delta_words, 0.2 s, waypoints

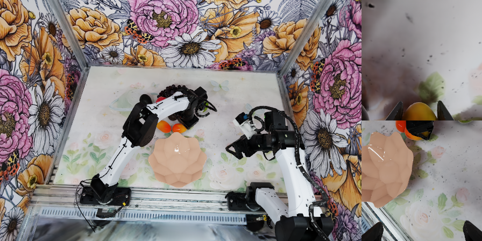R 235 787 366, -53 79 32, 76 27 59, 91. L 50 962 547, 1 100 4, 66 2 -75, 40. Camera 982, 2 86 51, 100 -2 0

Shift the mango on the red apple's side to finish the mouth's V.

R down 1 tipaway 0 open 1 L right 5 up 4 near 10 tipnear 1 cw 1 close 3
